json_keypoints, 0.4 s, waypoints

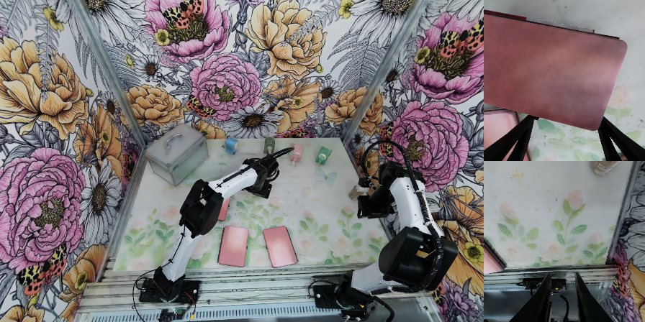R 242 -394 154, -1 0 -100, 0 -100 0, 33. L 394 6 60, 29 -2 -96, -30 -95 -7, 85. Camera -130 66 885, 64 0 -76, 3 -100 2
{"right": {"points": [243.0, -393.7, 273.8, 242.3, -367.6, 153.7, 242.5, -420.3, 153.8]}, "left": {"points": [358.8, 8.5, 174.8, 378.4, -43.8, 56.3, 409.5, 56.7, 64.0]}}

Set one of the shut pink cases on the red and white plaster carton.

{"right": {"points": [243.2, -393.5, 273.8, 242.5, -367.8, 153.7, 242.7, -419.6, 153.8]}, "left": {"points": [364.0, 15.2, 175.3, 387.6, -28.9, 57.2, 412.9, 57.4, 64.6]}}
